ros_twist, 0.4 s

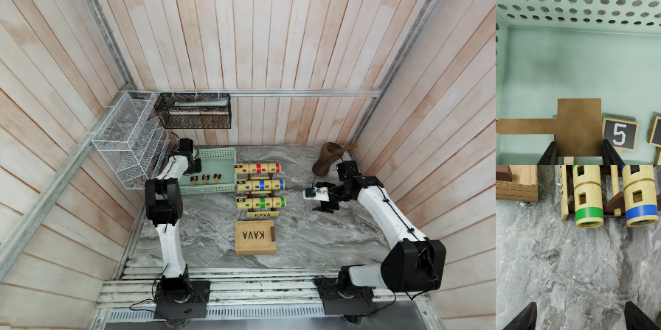R 290 -216 172, 26 49 -83, 96 -4 27, 71. L 537 330 78, 46 5 -89, 11 -99 0, 35. Camera -118 62 904, 63 -1 -77, -2 -100 0

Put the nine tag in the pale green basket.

right_twist: {linear: {x: 0.000, y: 0.000, z: 0.000}, angular: {x: 0.00, y: 0.00, z: 0.00}}
right_gripper: {position: 0.072}
left_twist: {linear: {x: 0.001, y: 0.002, z: -0.057}, angular: {x: 0.00, y: 0.01, z: 0.01}}
left_gripper: {position: 0.023}
